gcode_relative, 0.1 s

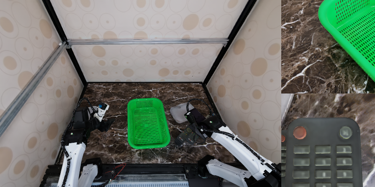R 197 -301 163, 39 -38 -84, -74 -67 -4, 47. L 247 245 225, 69 -45 -57, -56 -83 -2, 74. Camera -129 65 881, 65 -1 -76, -1 -100 1

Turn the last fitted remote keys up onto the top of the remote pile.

T1 G91 G1 X0.0 Y0.0 Z0.0 A0.0 B0.0 C0.0 S2.1
T2 G91 G1 X0.0 Y0.0 Z0.0 A0.0 B0.0 C0.0 S75.5
